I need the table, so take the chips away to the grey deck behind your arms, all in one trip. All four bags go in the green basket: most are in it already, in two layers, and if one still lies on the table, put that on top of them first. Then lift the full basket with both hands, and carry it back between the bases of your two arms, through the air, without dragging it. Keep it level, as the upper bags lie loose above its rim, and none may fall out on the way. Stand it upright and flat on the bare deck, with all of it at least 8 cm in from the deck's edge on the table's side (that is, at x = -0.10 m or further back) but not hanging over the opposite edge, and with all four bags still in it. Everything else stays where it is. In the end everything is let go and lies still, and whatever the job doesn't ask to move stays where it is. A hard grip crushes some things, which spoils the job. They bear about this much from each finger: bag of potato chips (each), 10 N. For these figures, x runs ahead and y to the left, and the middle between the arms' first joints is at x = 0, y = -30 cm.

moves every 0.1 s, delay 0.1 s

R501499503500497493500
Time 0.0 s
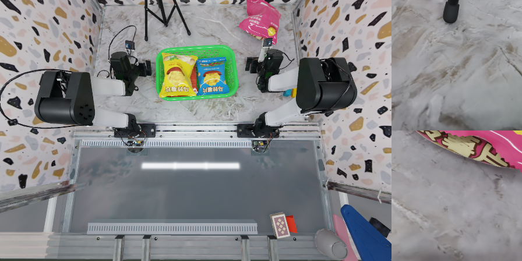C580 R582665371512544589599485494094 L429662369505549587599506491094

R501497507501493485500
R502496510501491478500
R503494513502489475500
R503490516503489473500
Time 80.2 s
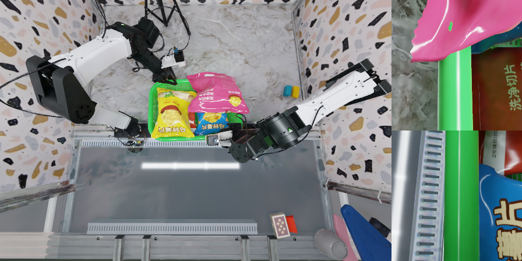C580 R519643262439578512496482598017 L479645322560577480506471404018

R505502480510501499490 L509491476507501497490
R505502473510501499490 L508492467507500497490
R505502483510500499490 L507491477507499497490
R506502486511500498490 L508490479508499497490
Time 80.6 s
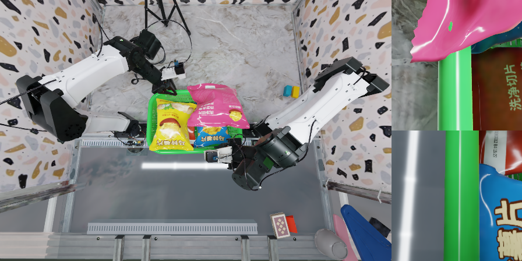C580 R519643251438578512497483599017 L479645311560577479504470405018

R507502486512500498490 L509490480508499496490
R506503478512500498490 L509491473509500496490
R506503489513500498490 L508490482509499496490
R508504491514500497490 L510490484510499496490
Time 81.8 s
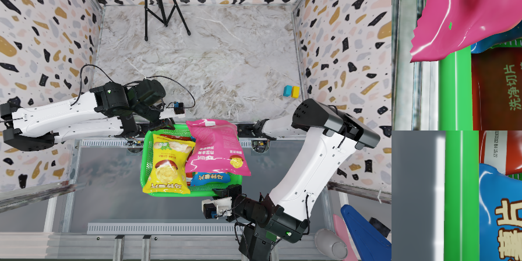C580 R516642212436576511501487599017 L478645274556578473502467406018

R516506496517498494490 L516490487513496492490
R516506488517498494490 L516490480513496492490
R515507497517498494490 L516491489512496492490
R516507498517498494490 L517492489512495491490
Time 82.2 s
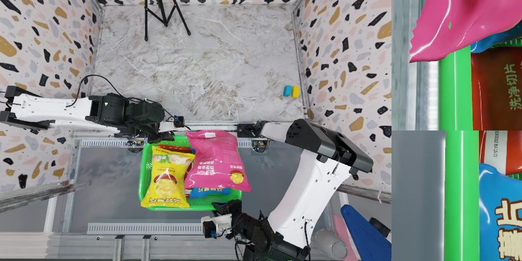C580 R515642200436576511502487599017 L478645263555579473501468405018

R517507495518498493490 L518492485512495490490
R517507489517498493490 L518493480512495490490
R517510487517498494490 L519494478511495490490
R519512488517498494490 L520496478511495489490
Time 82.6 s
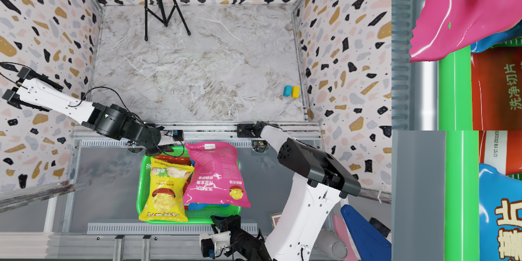C580 R514643189436576513503486599017 L478645251555579473500469405018

R519510500516497494490 L520494489510495489490
R518512504516497494490 L519496493510495489490
R518513508517497493490 L518499496510495490490
R516511510516497494490 L516497499510495490490
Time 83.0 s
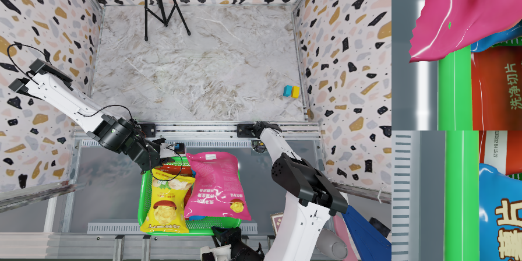C580 R514646180436576513504486599018 L479648242554580474499469405018

R515516514516497494490 L516502503510496490490
R516518518517497494490 L517505507510495490490
R516516519516497494490 L516503508509496490490
R515518520516497494490 L516505509509496490490
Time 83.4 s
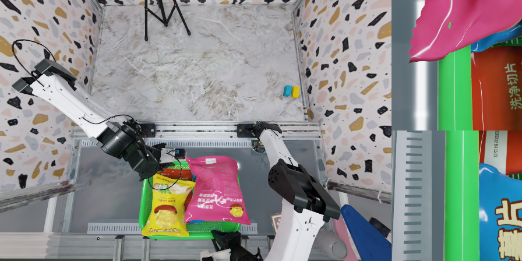C580 R515649176436576513504485599018 L479650238555580475499470405018

R515516522515497495490 L515504512509496490490
R515517522515497495490 L515505512508496491490
R514520522515497496490 L514506512508496492490
R513521523515497496490 L513507512508496493490
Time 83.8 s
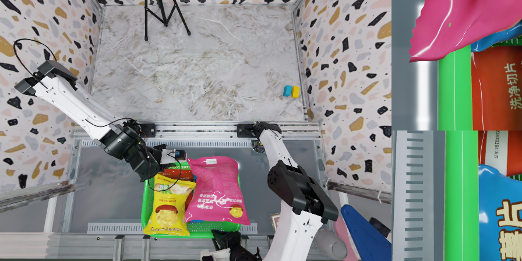C580 R515650176438577514503485599018 L480652238557578476498471404018

R513521523515497496490 L512507512507495494490
R513520523515497496490 L511507511507495494490
R513519523515497496490 L511508511506495495490
R513518523515497496490 L511507511506494495490
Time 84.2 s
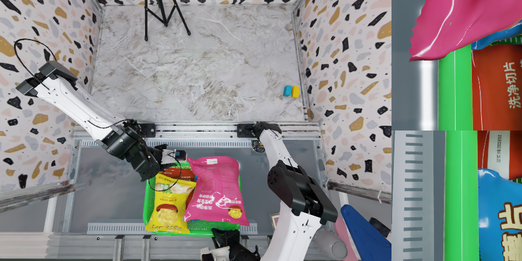C580 R515653176438577514503485599018 L480654239558578477497473404018

R513517522515497496490 L510506511506494496490
R513516523515497496490 L510506511506494496490
R513516523515497496490 L510505511505494496490
R513516523515497496490 L510505511505494495490
R513516523515497496490 L510505511505494495490
